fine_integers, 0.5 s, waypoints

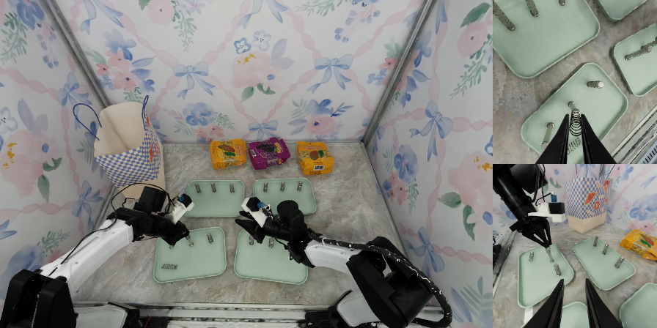R 283 -25 152, 44 86 -25, 89 -45 -2, 30. L 268 168 98, 25 -41 -88, -61 -77 18, 17. Camera -103 -56 878, 64 1 -76, -3 -100 -3
28276,-2492,15201,-17759,-10697,-13572,3012,26807,16758,9838,26330,-8561,5394,1657

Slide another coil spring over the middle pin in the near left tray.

28276,-2491,15201,-17759,-10697,-13572,3092,26362,16448,9598,24894,-13358,6375,0
